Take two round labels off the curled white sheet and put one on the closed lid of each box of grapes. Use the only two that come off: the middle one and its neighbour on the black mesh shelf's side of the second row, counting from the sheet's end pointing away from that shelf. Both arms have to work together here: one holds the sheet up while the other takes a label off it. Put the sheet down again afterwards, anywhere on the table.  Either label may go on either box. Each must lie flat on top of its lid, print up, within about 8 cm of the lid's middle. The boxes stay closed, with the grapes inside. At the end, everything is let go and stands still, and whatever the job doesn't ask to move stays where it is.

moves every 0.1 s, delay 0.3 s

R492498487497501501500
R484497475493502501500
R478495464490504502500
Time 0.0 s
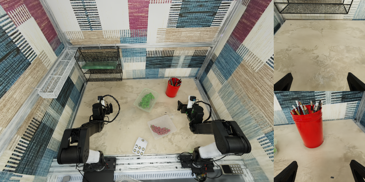C551 R586692379499526596600506499090 L430694376494545589600500507091

R484499471491504501500
R489510468486507501500
R491520464482508501500
R484516458482508501500
R492511467486508500500
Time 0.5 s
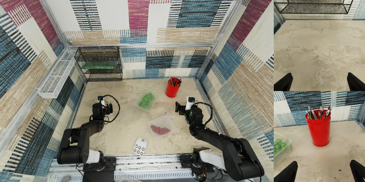C551 R578685371497527596600508501090 L430695376494545589600500507091

R495511468485509499500
R494506467485510499500
R486498462486509500500
R493495470490509500500
R498499469489511499500
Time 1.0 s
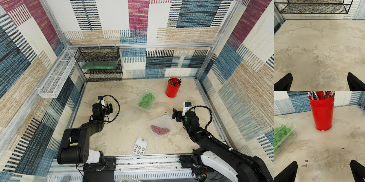C551 R570688358499543590600509497090 L430695376494545589600500507091

R499501466489512499500
R491496461489511499500
R497495470492511499500
R500496471491513498500
R499498468491513498500
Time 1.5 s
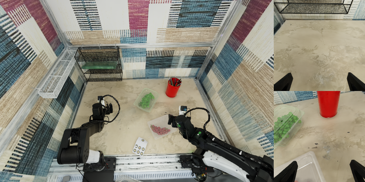C551 R560687345499555584599510494090 L430695376494545589600500507091

R491495463490511499500
R497494472493510499500
R499496474493512499500
R496497473492512498500
R485496468491510498500
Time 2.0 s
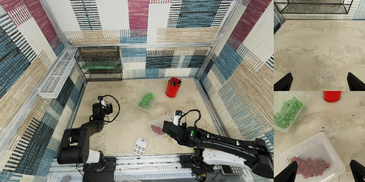C551 R550686332501567574599510489090 L430695376494545589600500507091

R491496476493508499500
R491499476492509499500
R489500474490509499500
R479501469488507499500
R486500475490506498500
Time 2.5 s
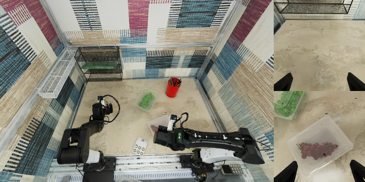C551 R541686322506575566597511480090 L430695376494545589600500507091

R487501475490506498500
R485501474489506497500
R478502470487506497500
R486502476490505497500
R486504478489505496500
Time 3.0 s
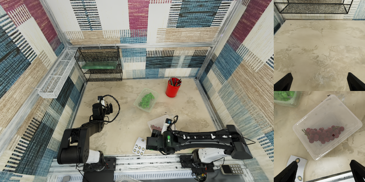C551 R531688313507583555595511472090 L430695376494545589600500507091

R484506479488505496500
R474507477487505496500
R484506481490503496500
R484509487490503496500
R484512493490503496500
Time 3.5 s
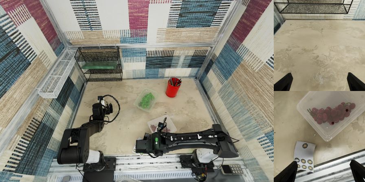C551 R518690305507591541593509465090 L430695376494545589600500507091

R478514497490503496500
R487511499493502496500
R490509501494501497500
R492507501495500497500
R490507502496500497500
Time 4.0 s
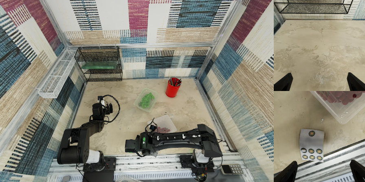C551 R507696301507596529592505461090 L430695376494545589600500507091

R492508503496500496500
R496507502497500496500
R498505502497499496500
R498504502498499496500
R498504502498499496500
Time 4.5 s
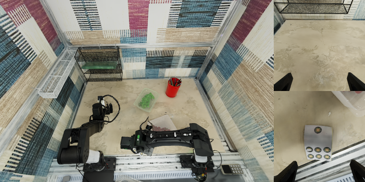C551 R501699302507597522591503458090 L430695376494545589600500507091

R498504503498499496500
R501504502498499495500
R503502501499499495500
R505501501500498495500
R506500500500498495500
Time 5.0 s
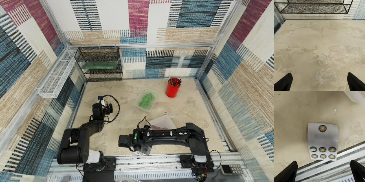C551 R498701302506598519590503457090 L430695376494545589600500507091

R506500501500498495500
R506500501500499495500
R506500501500499495500
R507500501500499495500
R507500501500499495500
R507500501500499495500
R507500501500499495500
R507500501500499495500
R507500501500499495500
R508500501500499495500
R508500500501499495500
R506500500501499496500
R504500500
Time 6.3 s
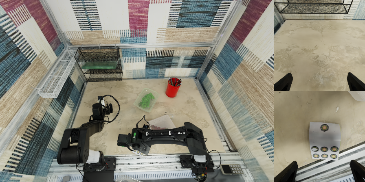C551 R497701302506598518591502457090 L430695376494545589600500507091

R504500502
R504500502
R504499501
R503499501
R503499501
